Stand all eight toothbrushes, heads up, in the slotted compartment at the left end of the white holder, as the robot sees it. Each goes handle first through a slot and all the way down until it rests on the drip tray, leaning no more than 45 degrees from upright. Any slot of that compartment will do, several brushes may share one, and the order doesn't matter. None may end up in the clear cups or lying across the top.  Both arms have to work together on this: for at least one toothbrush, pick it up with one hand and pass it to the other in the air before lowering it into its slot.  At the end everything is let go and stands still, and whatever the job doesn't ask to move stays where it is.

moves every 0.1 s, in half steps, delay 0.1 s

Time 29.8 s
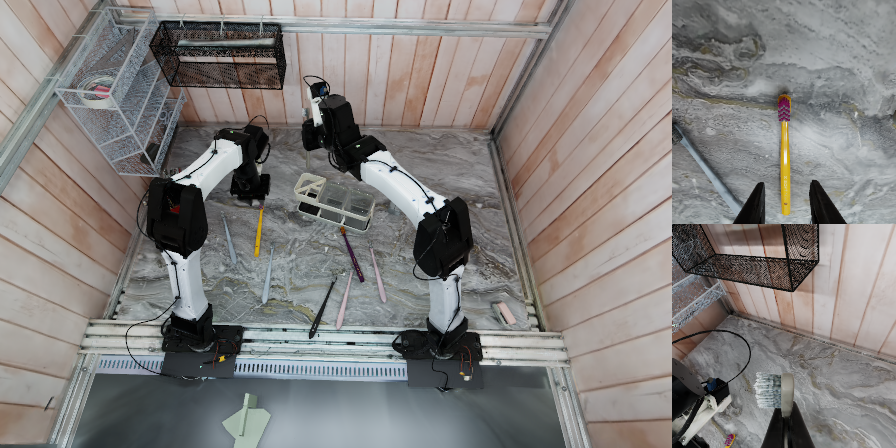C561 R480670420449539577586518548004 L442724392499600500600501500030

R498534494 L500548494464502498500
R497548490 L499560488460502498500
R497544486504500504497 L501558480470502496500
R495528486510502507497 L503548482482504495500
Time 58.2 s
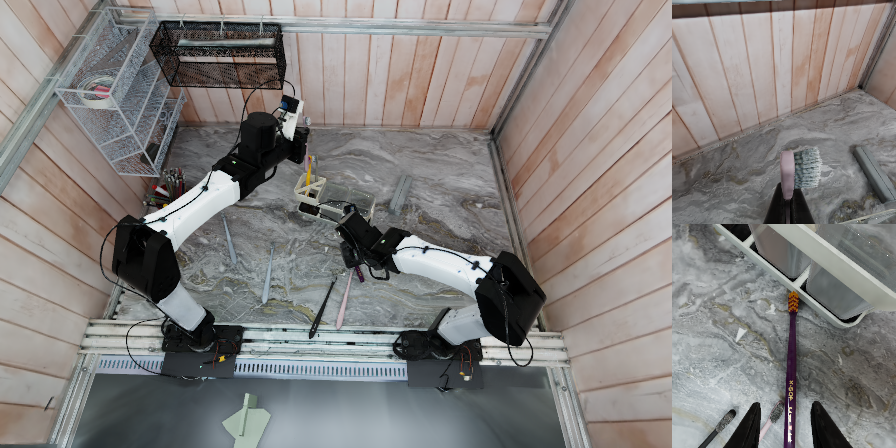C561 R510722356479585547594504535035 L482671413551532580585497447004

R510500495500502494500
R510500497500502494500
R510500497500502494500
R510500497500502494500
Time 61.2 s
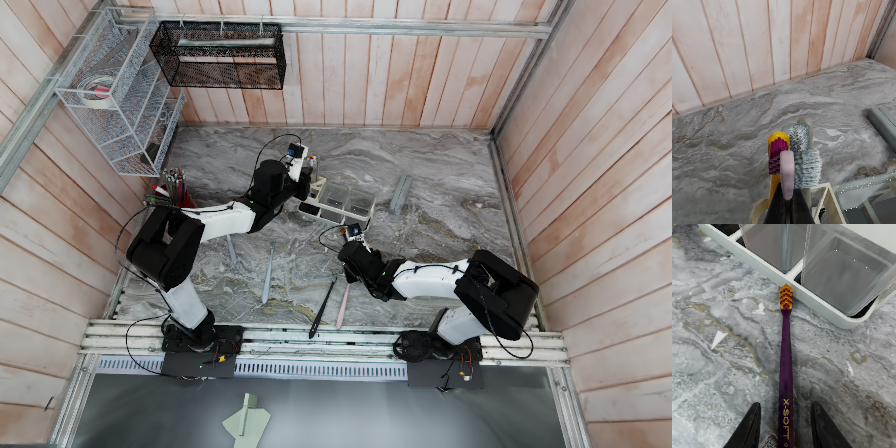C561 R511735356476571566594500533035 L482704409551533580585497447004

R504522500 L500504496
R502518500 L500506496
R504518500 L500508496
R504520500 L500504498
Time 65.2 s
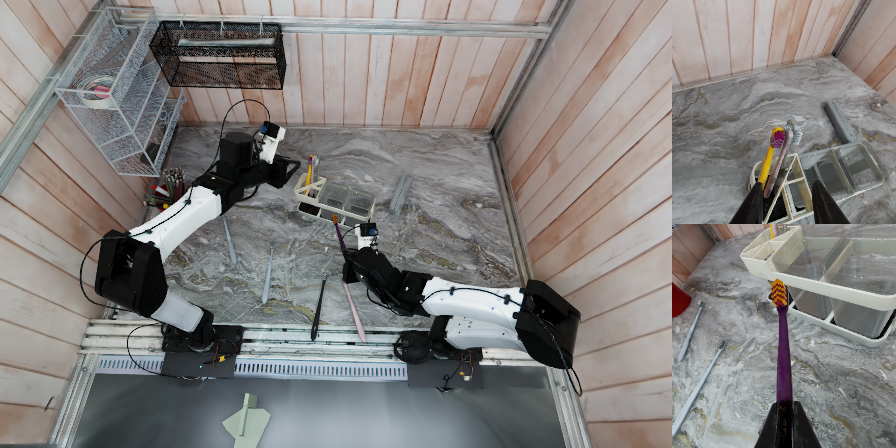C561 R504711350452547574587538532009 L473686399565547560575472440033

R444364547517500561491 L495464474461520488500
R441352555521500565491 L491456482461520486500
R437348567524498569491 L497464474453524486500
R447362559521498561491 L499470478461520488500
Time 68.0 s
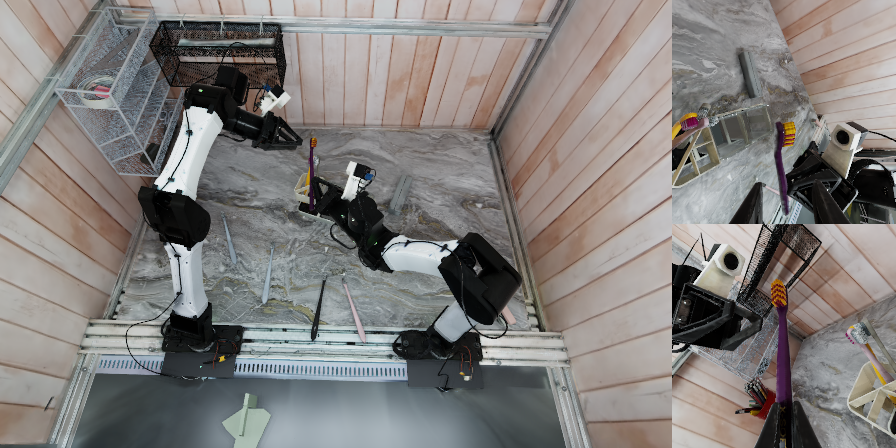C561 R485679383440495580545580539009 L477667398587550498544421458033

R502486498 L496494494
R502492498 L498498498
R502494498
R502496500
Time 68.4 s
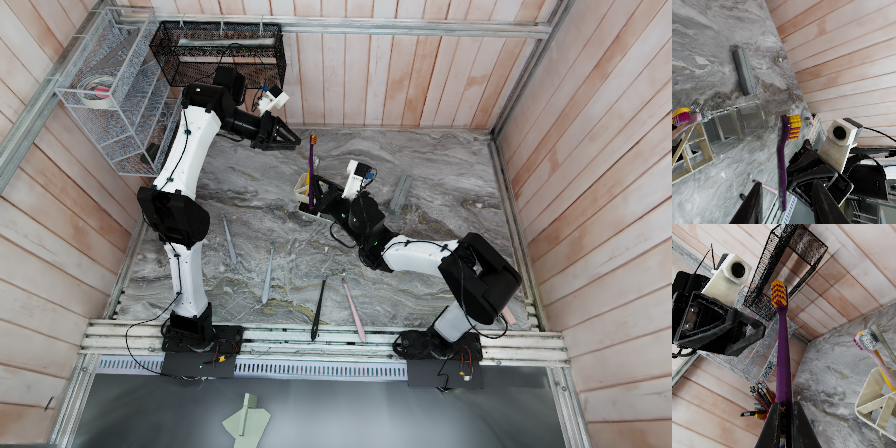C561 R485678383440493580544580540009 L477666397588548497543419459033

hold
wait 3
L510506499
L518510499
L532518496
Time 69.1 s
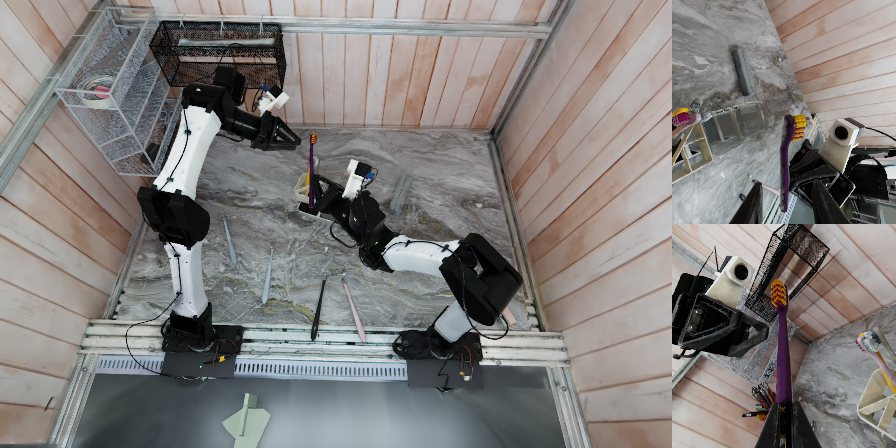C561 R485677383440492580544580540009 L477668398588548497543419460033

L538514494
L534498492506500500500
L530482492512498499500
L524476495514498499500
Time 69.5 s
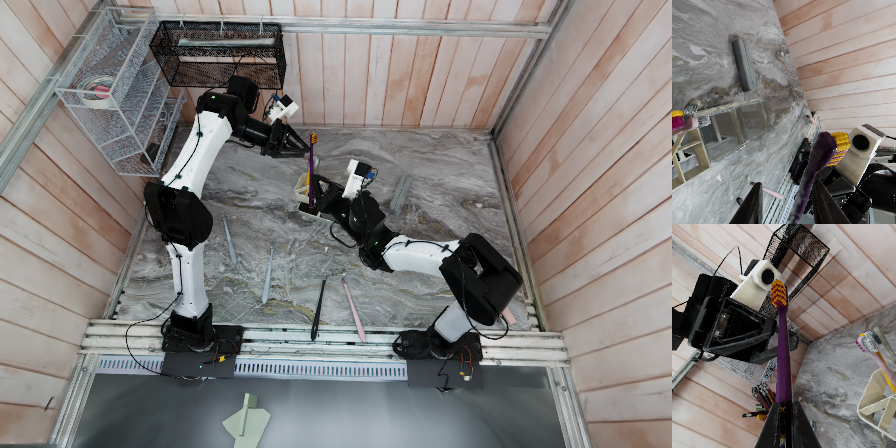C561 R485677383440492580544580540009 L482674398588547494542417462033

L520480493512496501500
L520484493512498501500
L518486493510496501500
L512482493510496501500
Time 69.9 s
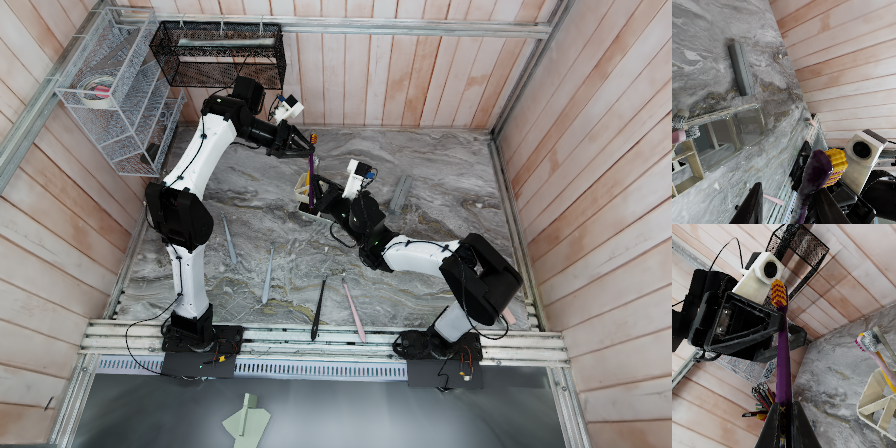C561 R485677383440493580544580540009 L485675398588547494542418462033

L512480493510496501500
L512478493510496501500
L514478491510496501500
L514480491510498501500
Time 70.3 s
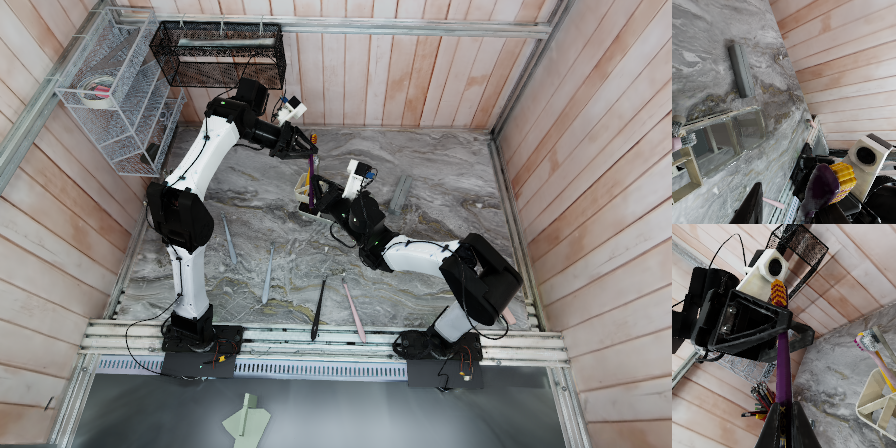C561 R486677383440493580544580540009 L487676398588547494542418462033

L510478491510498501500
L506478494510496501500
L504478494510496501500
L502478494510496501500
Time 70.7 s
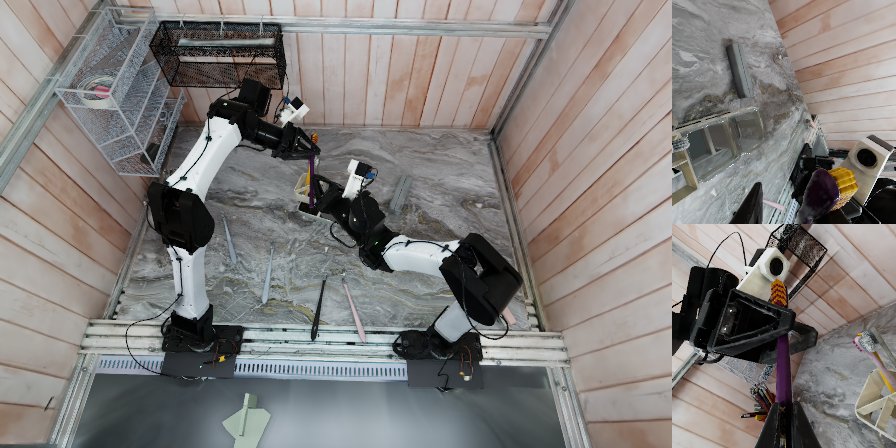C561 R486678383441493580544580540009 L488676398588547494542417462033

L502476494510496501500
L502476494510498503500
L502478494508498502500
L502484496506498502500
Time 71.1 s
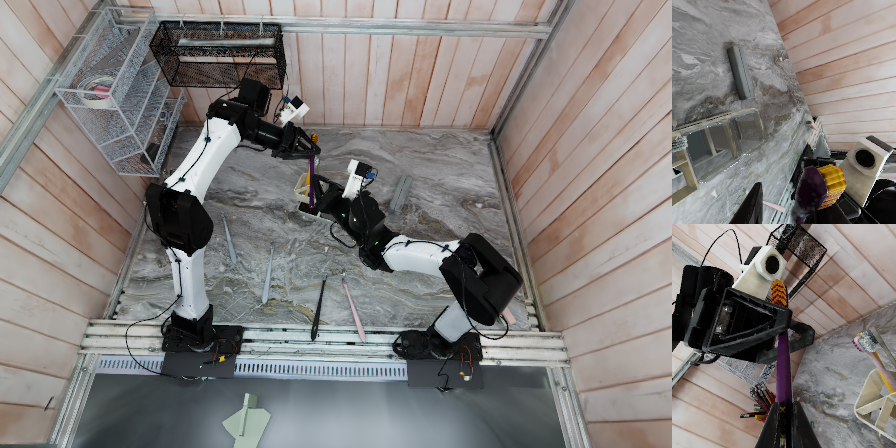C561 R486678383441493580544580540009 L488675397588548496542419460033

L500490498
hold
hold
L500506500
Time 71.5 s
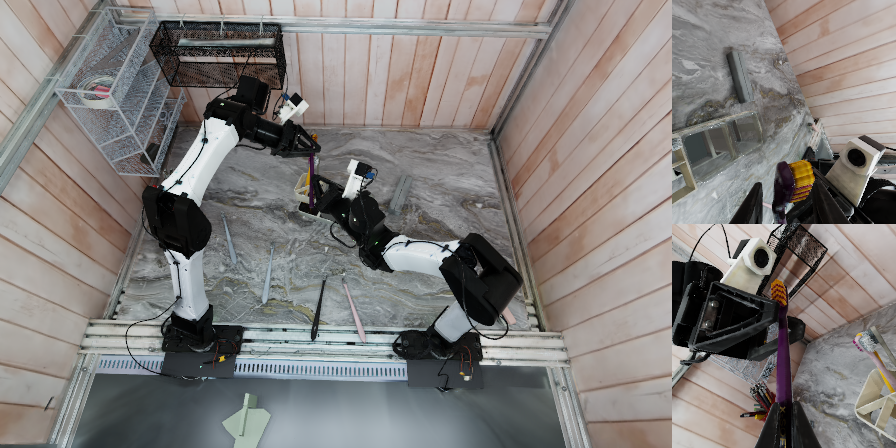C561 R486678383440493580544580540009 L488672397588548498543420458033

L500506500
L500506500
L500506500
L500506500
L500506500
L500504500
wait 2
L500502502498502500466
L500502502498502500466
L500502502498502500485
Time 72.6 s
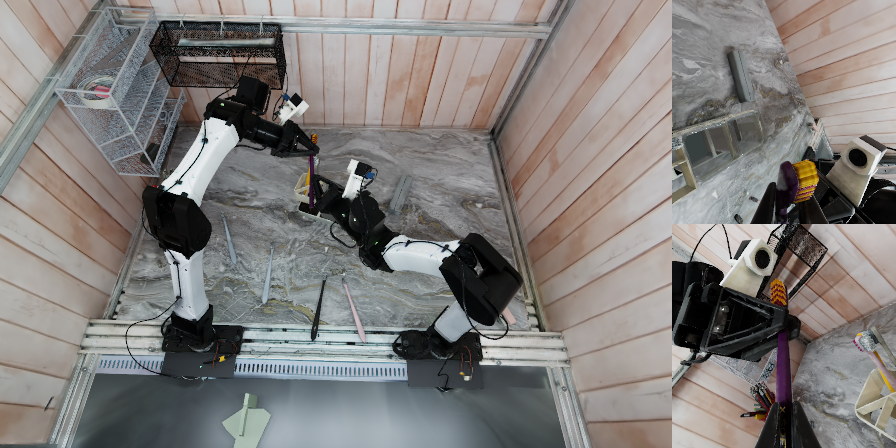C561 R486677383440492580544580540009 L488673397587549499544421458007

L502500498498502498494
R500504500 L504502498498502498494
R500504500 L504502500498502498494
R500504500498500500534 L502502498
R500504500498500500534 L502502498
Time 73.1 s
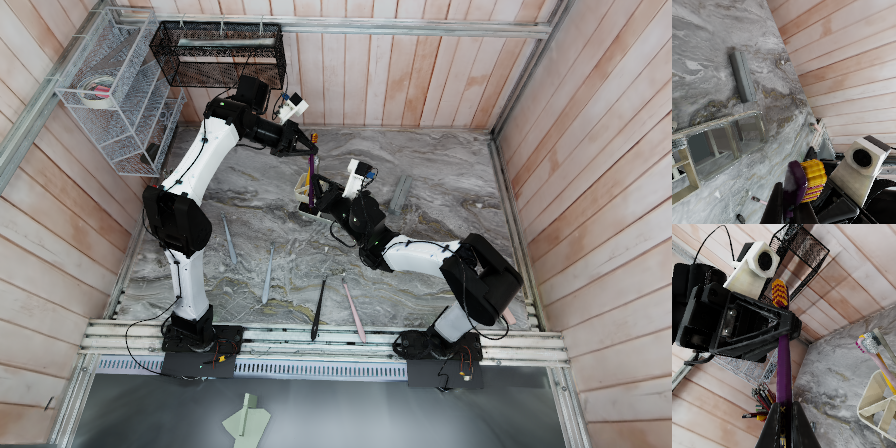C561 R486677383441492580544580540017 L488673397587549498544421458007

R509508490498500498525
R517512479496500496500
R534506456498500498500
R545506440
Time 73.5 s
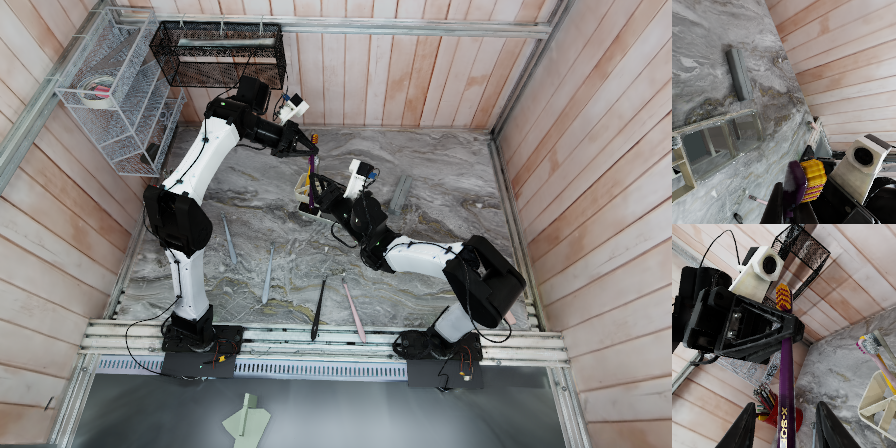C561 R488675381441491580543580541042 L488673397588548497543420459007

R535512450490500493486 L498496508508494504494
R520516467481500487486 L495490516516492505494
R513536479469502476492 L493488522529484511494
R509552478456504468500 L489482527539478516494
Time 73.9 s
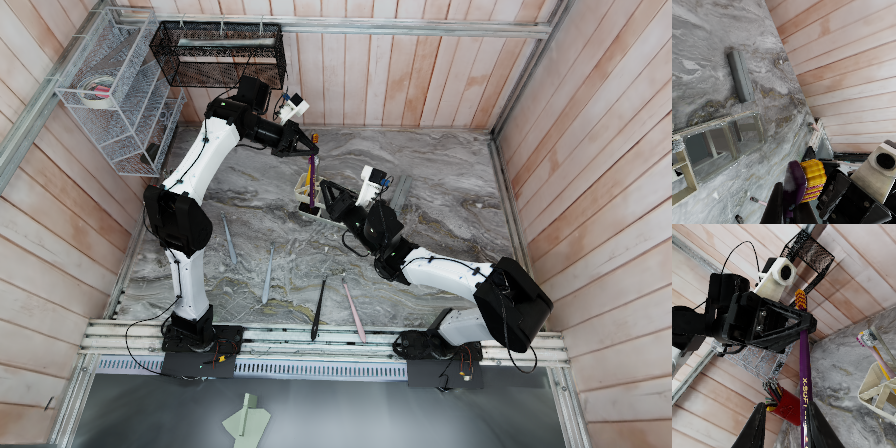C561 R493672374439492579543580541028 L488673398587549499544421458007

R509556472450504465500 L485476529549474520494
R510564465446506463500 L484460535557472519494
R514584461444506459500 L480456541563470519494
R516600455442506457500 L478460547563468519494
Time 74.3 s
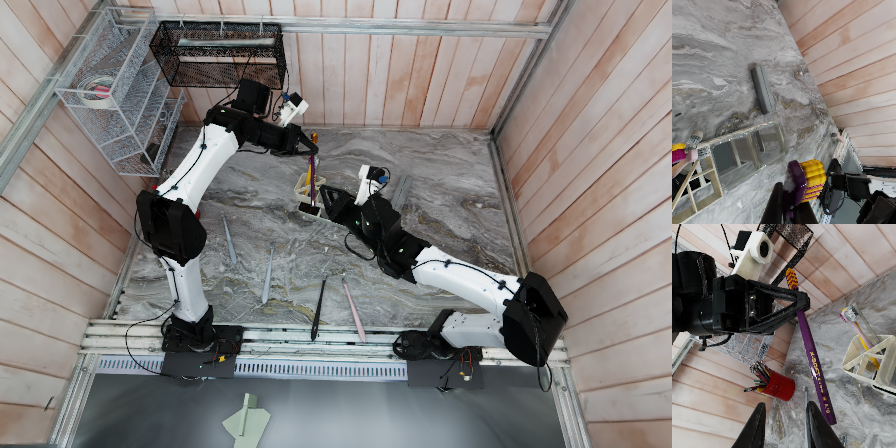C561 R492673369439517578554581524028 L487674400581556517555435448007

R520608451442508457500 L479466551563466521494
R521604447444508457500 L479466555563466521494
R521602445446508457500 L477464555565466521494
R519604445446510457500 L473460555569466518494
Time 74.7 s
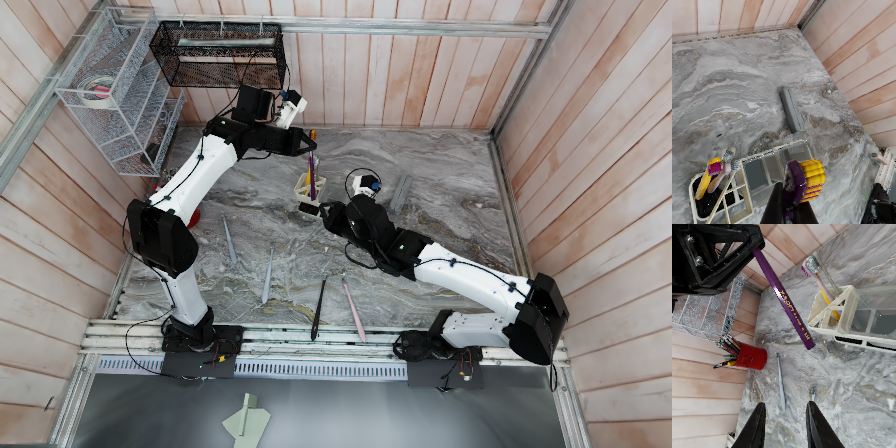C561 R492683361444545570567574506028 L486676404572558538568454443007

R521610443446510457500 L471458554569466518494
R523610439446510457500 L471452554569466516494
R525606439448510457500 L475446551567468515494
R523600437450510457500 L474444547563470513494
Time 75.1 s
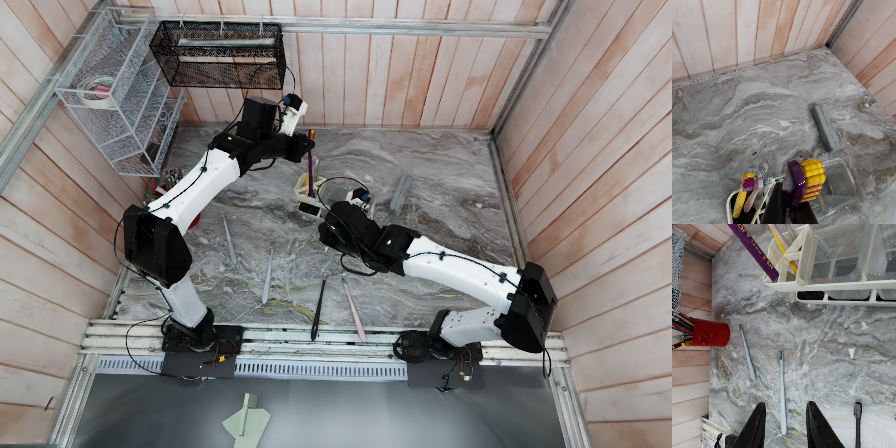C561 R492695353455569556579560488028 L485679409561555558578475442007

R521596437450508459500 L472446547555474509494
R521594435448508459500 L468448550546478506494
R523590437448506459500 L472446539536482500494
R523582439450506461500 L475446529528486499494
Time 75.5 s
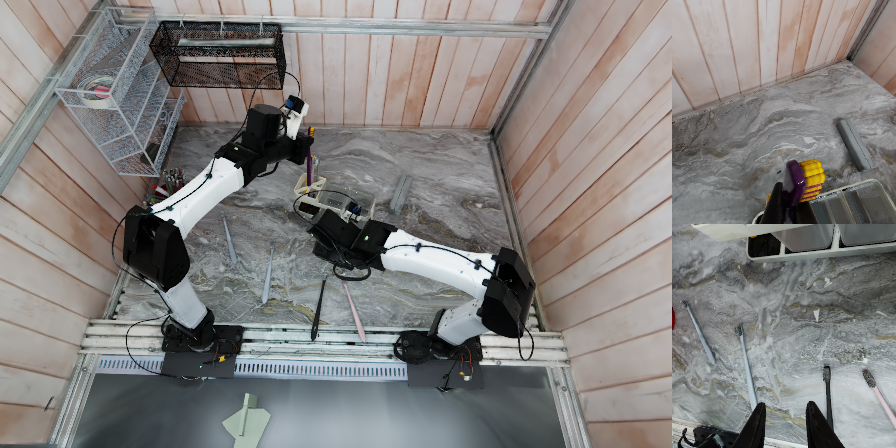C561 R491707346469587539587542475028 L484678413555548569582487444007

R525564449462506468500 L481454519522490499494
R526554453464504470500 L481460515518490499494
R526548457469504472500 L483460513518490499494
R522546461469504472500 L483462513516490497494
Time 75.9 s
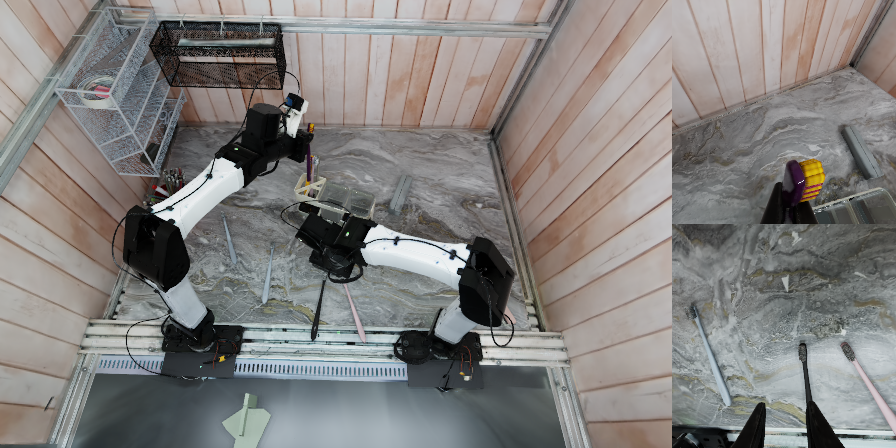C561 R491714341479595524591528469028 L483677415554546571582490444007

R524540465475504475500 L484466509514492497494
R524536467477504475500 L488472505510494497494
R525530471477502477500 L490480501506496498494
R523530471477502475500 L494490500
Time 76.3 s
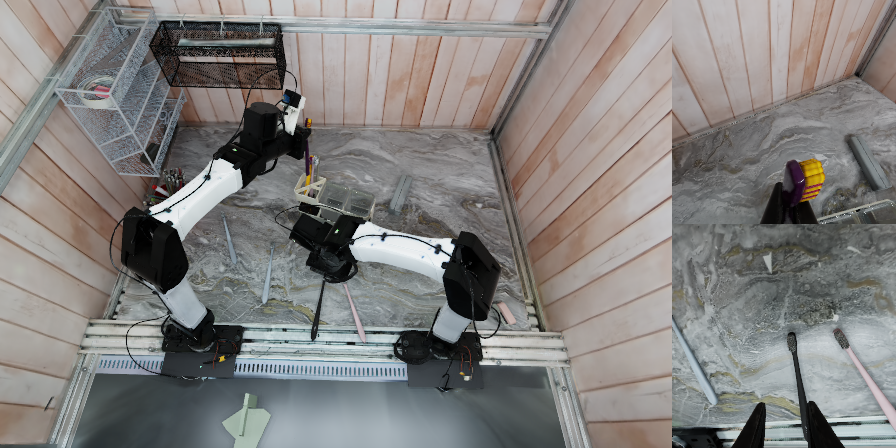C561 R491717338484598516592520466028 L482672416552540575584492446007

R525532473479502475500
R527532473477502473500 L498508500
R529530473477504473500 L498508500
R529526476481504477500 L500506500
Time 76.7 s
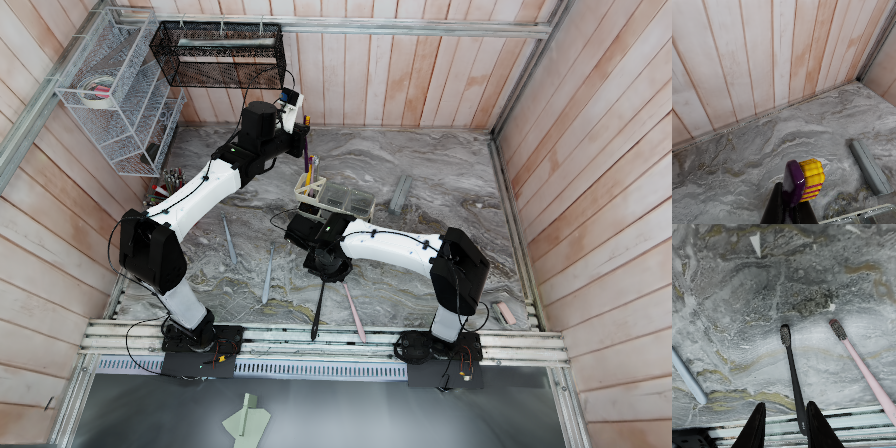C561 R490720336490599508593512466028 L481672416552540576584492447007

R531522478485504481500 L502506500
R531516482489502483500 L502506498
R529516484491502482500 L502506498
R529516484491502482500 L502506500
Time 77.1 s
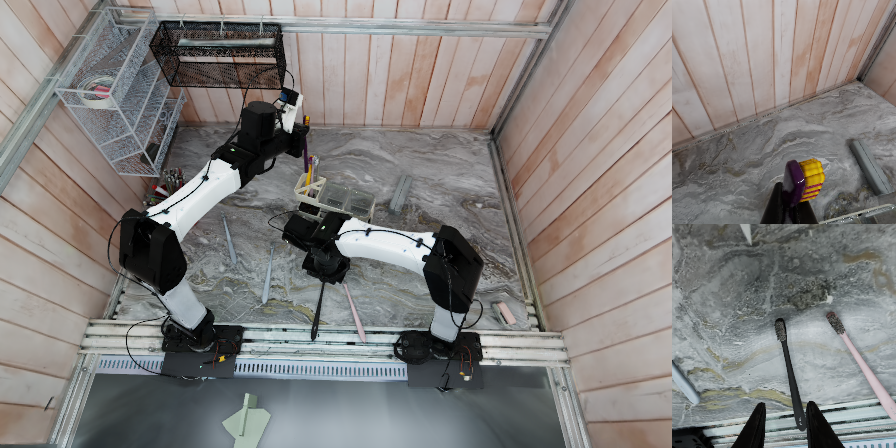C561 R491721335491599505593510465028 L481672416552540576584492447007

R527516487493502482500 L502506500
R523514489493502486500 L502504500
R518508493495502490500 L500504500
R512504497498502494500 L500504500
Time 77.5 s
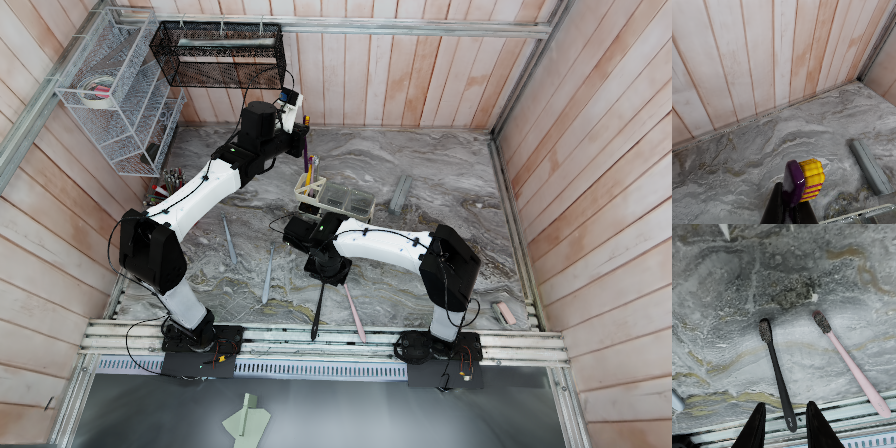C561 R493722333497600502594503465028 L481672416551540576584492447007

R506502498
hold
hold
hold
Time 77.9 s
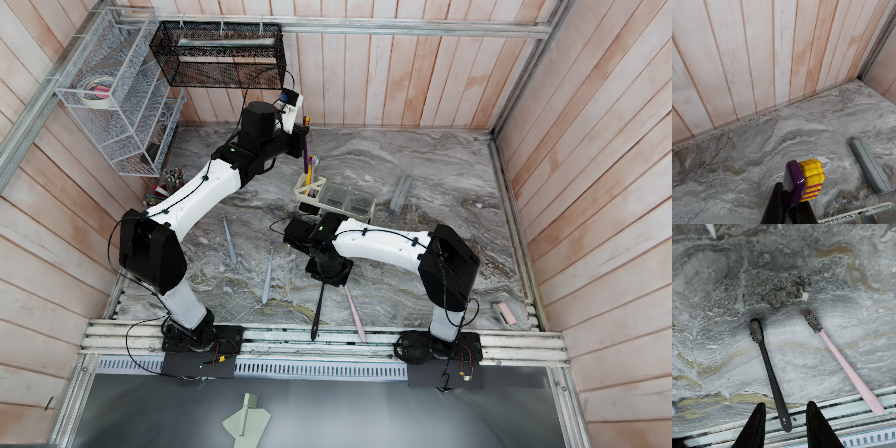C561 R494723333499600501593502464028 L481672416551541576584492447007

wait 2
R488500505502488500500 L502508500502500500494
R476500505502476502500 L502516500504500500494
R468500508502466502500 L502530496
R466498506502458500500 L502540492
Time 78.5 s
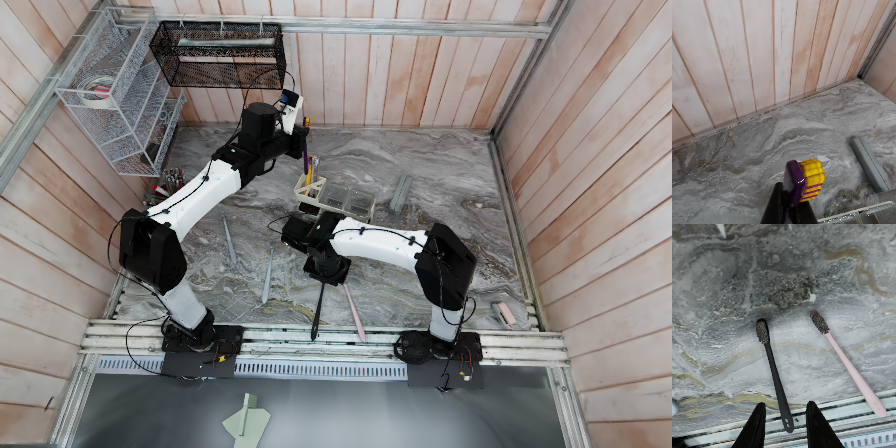C561 R492723334498600501595502469028 L481675416551542575584492447007

R476512501488466503500 L502536492508500496494
R488526497476476505500 L502526492514500493494
R500542492468486506500 L501530490516500493494
R501548490466492508500 L503534486516500491494
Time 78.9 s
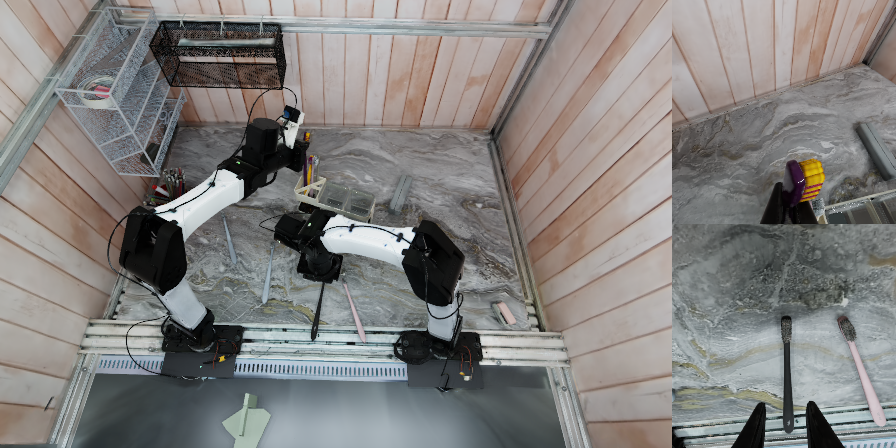C561 R489726335498600494598501481028 L480688414550544574585492447007

R497542488470492508500 L501522488516500491494
R495542484480492509500 L507524484514500493494
R493540486488492507500 L513518483514500493494
R495536488492494506500 L517522481512500493494
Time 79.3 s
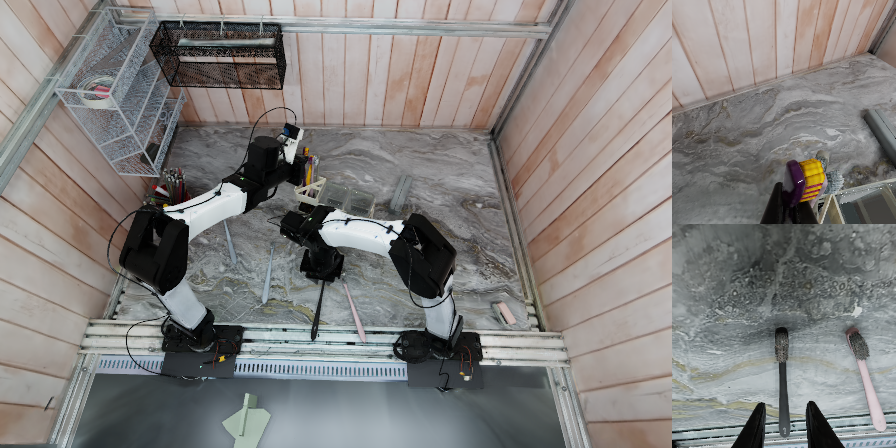C561 R489732334497599484598500482028 L479698411550544575585493447007

R494528494494496506500 L515512485510500493494
R496526494496496506500 L511512489510500493494
R498522496496496504500 L510512491508500496494
R500522496 L507520490
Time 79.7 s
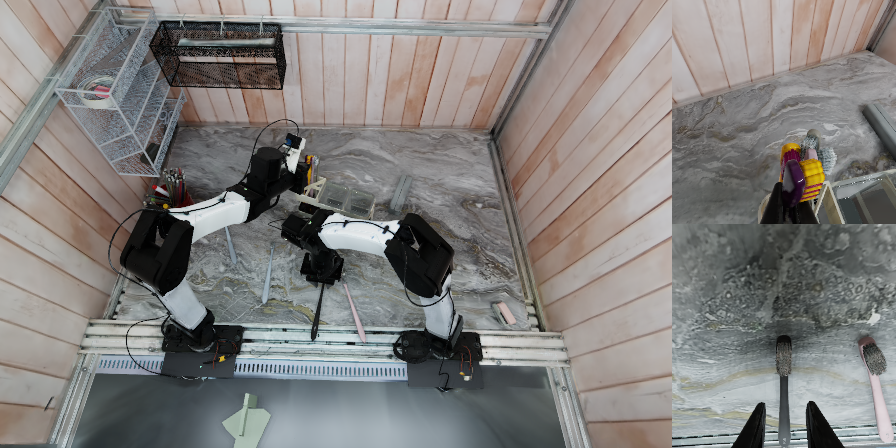C561 R489735334496598483599501483028 L480702409551542575585493447007

R500520496 L509522490
R500518496 L510518493
R502520496 L510512495
R502524496 L510508497
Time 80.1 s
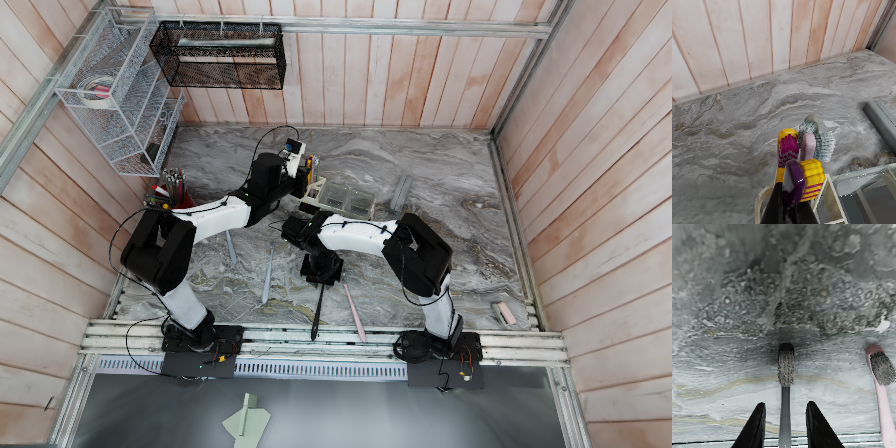C561 R488736334496598483599501483028 L480704408551541576584493447007

R502522494 L508508496
R502524494 L508508496
R502524494 L508510496
R502522494 L506510496
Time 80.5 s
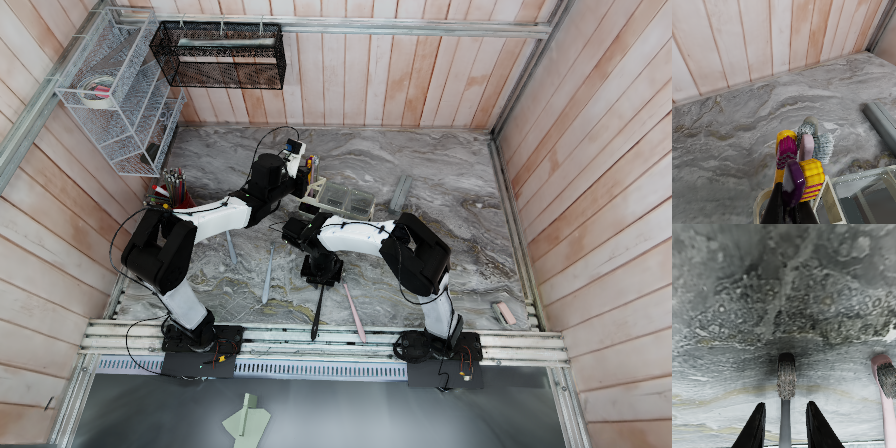C561 R489739334496598483599501483028 L481704408551540576584493447007

R502518494 L504506498
R500514496
R502510494
R502510494
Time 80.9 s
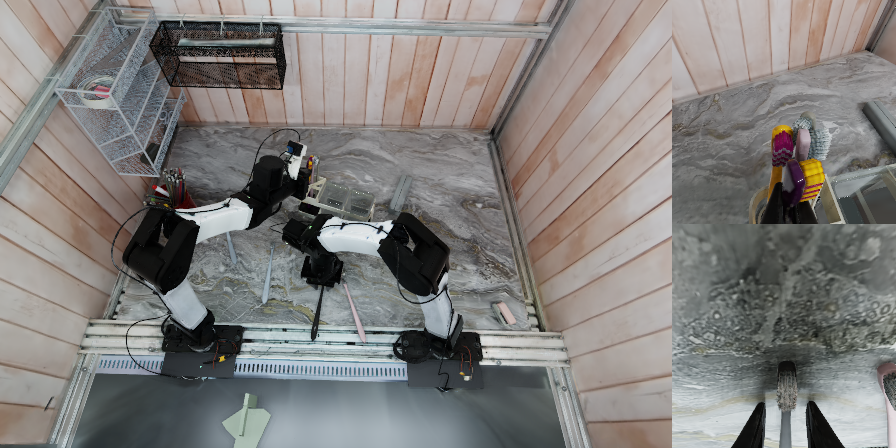C561 R488740334496598483599501483028 L481705408551540576585493447007

R502510494
R502510494
R504508494
R502506496
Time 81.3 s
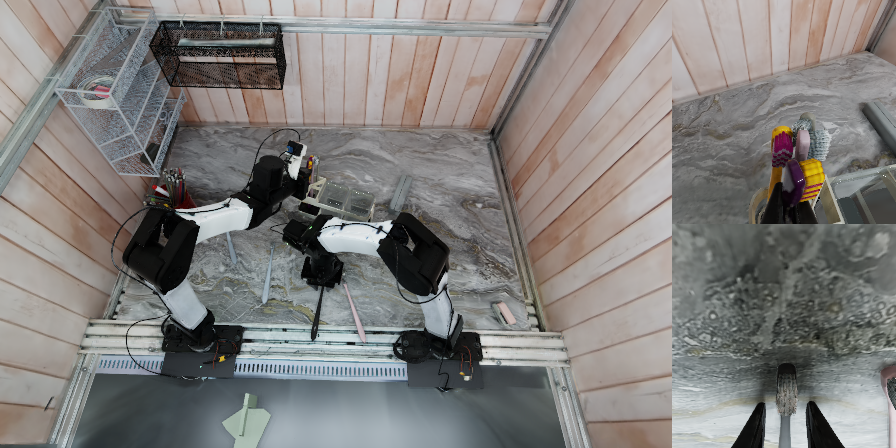C561 R489740334496598482599501484028 L481705408551540576585493447007

R502504498
R502504498
R502504498
R502504498
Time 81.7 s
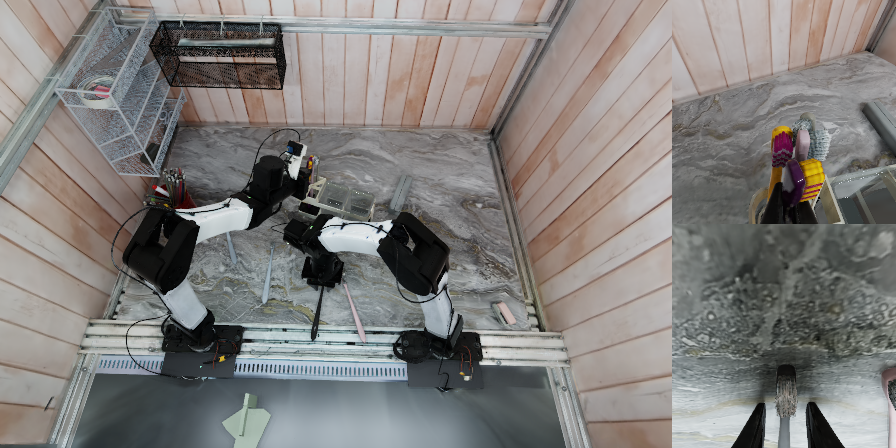C561 R489740334495598481599502484028 L481705408551540576585493447007

R502504498
R502504498
R502504498
R502504498
R502504498
R502500498 L500500500498500500514
R502496498 L500500500498500500514
R502496498500500500472 L500500500498500500511
R502498498500500500472
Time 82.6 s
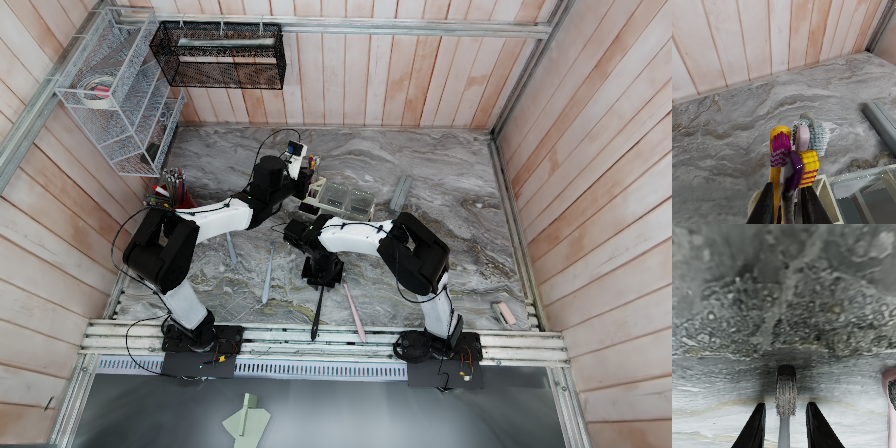C561 R489740334495598480599502484012 L481705408551540576585493447019

R500496500502500500489 L494500496
R500496500502500500495 L491500490496500502500
R504472496502500500495 L483498479
R506448494502500500495 L476492469494500504500
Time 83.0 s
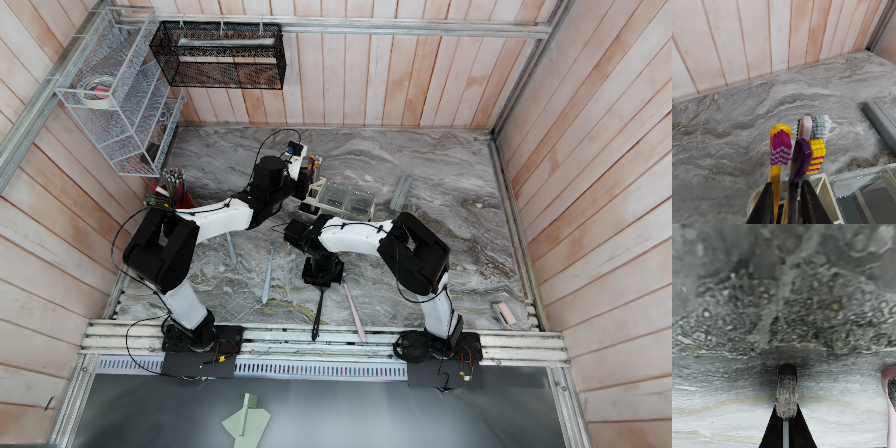C561 R489740333495598480599502484005 L481706407551541576585493447019

R513420487506500502495 L472474461498500502500
R517394485510500503495 L470452463504500498500
R517378483516498505495 L470442463508500496500
R521376483526494507495 L474458471500496498500
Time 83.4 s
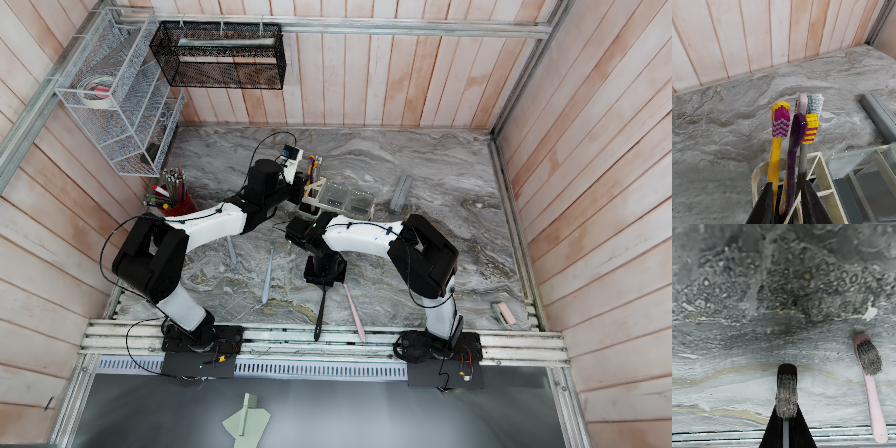C561 R491731331494598482599504486005 L478702402551541576585493447019

R525382487532494504495 L481474479492494502500
R528398491534494504495 L483488487486492505500
R530400498538496504495 L477488487480486507500
R530400504540496504495 L471476487478480507500
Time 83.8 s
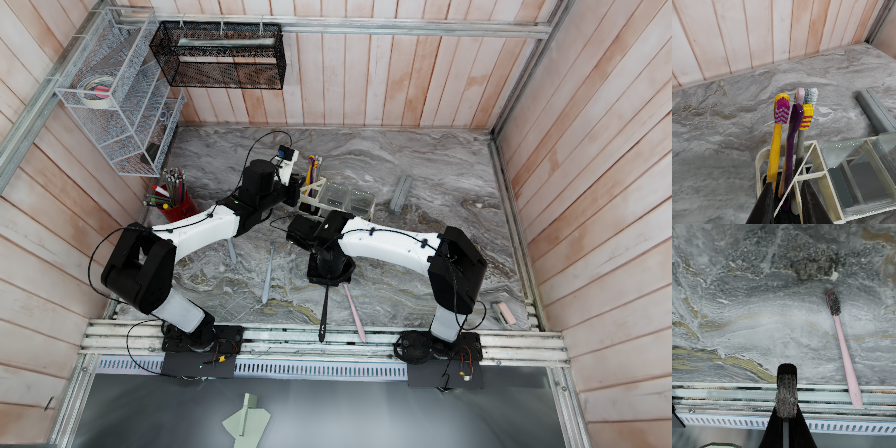C561 R493716328490599496599510492005 L476702399548548574586491450019

R526406509538496504495 L469470488480478505500
R525398517540496506495 L459476484476476507500
R523392523545494510495 L449488483472474509500
R521400523543494510495 L449492483474476509500
